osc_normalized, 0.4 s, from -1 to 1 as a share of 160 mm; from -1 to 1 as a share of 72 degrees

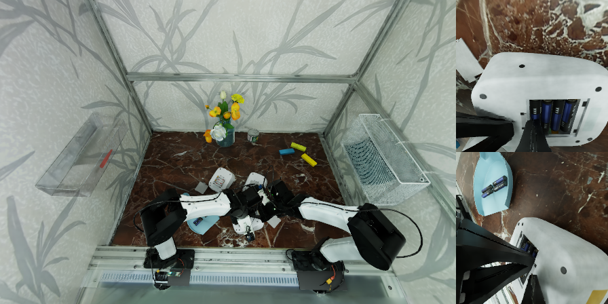R 170 -46 63, -1 71 -70, 54 -58 -61, 0. L 169 -16 52, 14 -30 -95, -27 91 -32, 2. Camera -131 60 892, 62 1 -78, 1 -100 0

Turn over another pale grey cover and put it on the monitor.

[-0.004, -0.018, 0.240, -0.013, -0.007, 0.009, 0.30, 0.023, 0.074, 0.443, -0.041, 0.116, 0.075, -0.30]
